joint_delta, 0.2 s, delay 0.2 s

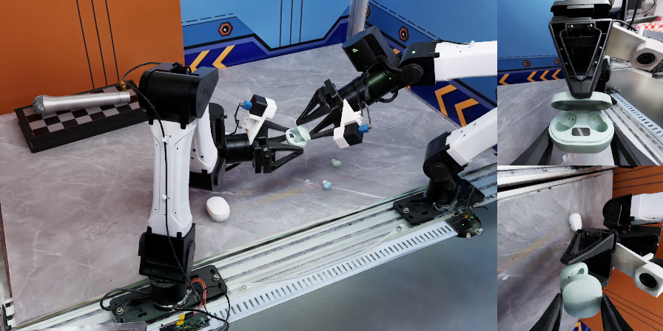R joints 44 52 37 -24 -23 -107, 158 -56 175, 24 78 -57, 18 55 82, 40. L joints -39 108 27 83 67 -1, 166 -27 140, -27 -96 1, -96 27 -1, 58. Camera -623 446 790, 71 -34 -61, -42 -91 0

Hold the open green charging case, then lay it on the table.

R500501500499496497516 L500501505498509501489
